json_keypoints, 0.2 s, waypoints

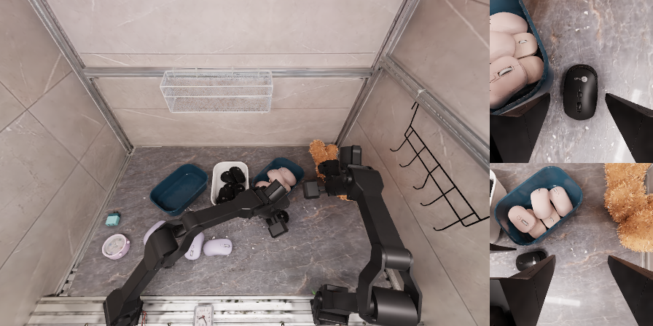R 343 -340 195, 47 5 -88, 10 -99 0, 65. L 313 -181 68, 28 -43 -86, -92 -36 -13, 69. Camera -48 -56 803, 65 -1 -76, -1 -100 0
{"right": {"points": [286.6, -345.4, 300.3, 338.7, -297.6, 194.5, 347.6, -382.3, 194.8]}, "left": {"points": [279.3, -128.9, 170.5, 272.3, -196.8, 62.2, 354.6, -164.8, 73.4]}}

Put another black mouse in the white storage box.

{"right": {"points": [286.5, -345.4, 300.5, 338.7, -296.9, 194.6, 347.7, -382.9, 195.0]}, "left": {"points": [279.5, -129.0, 162.2, 272.4, -196.8, 53.9, 354.8, -164.7, 65.1]}}
